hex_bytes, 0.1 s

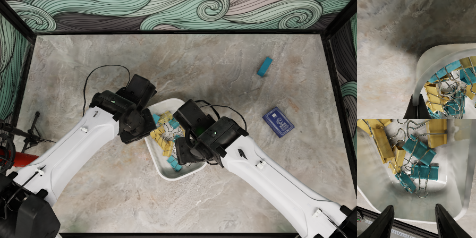R 26 662 106, -25 97 0, 96 25 15, 52. L -112 691 179, 11 99 5, 92 -12 38, 3. Camera 753, -1 95 30, 100 1 0

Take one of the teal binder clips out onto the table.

8057FE7FE8007F57FA75B800800800800800800FFF
